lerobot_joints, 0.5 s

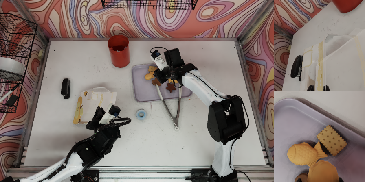R joints 22 124 96 -29 -10 -13, 491 -73 64, 42 36 -83, 62 -78 -3, 40. L joints -50 62 23 3 -57 14, 274 197 139, 92 21 -32, -7 -74 -67, 12. Camera 34 34 906, 39 0 -92, 0 -100 0
{"right_j1.pos": 22.5, "right_j2.pos": 124.4, "right_j3.pos": 96.1, "right_j4.pos": -29.3, "right_j5.pos": -9.8, "right_j6.pos": -13.2, "right_grip.pos": 43, "left_j1.pos": -49.8, "left_j2.pos": 62.2, "left_j3.pos": 22.9, "left_j4.pos": 3.4, "left_j5.pos": -57.4, "left_j6.pos": 14.0, "left_grip.pos": 13}

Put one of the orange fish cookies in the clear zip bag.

{"right_j1.pos": 29.3, "right_j2.pos": 115.8, "right_j3.pos": 90.7, "right_j4.pos": -31.7, "right_j5.pos": -17.8, "right_j6.pos": -21.7, "right_grip.pos": 40, "left_j1.pos": -49.8, "left_j2.pos": 62.2, "left_j3.pos": 22.9, "left_j4.pos": 3.4, "left_j5.pos": -57.4, "left_j6.pos": 14.0, "left_grip.pos": 0}
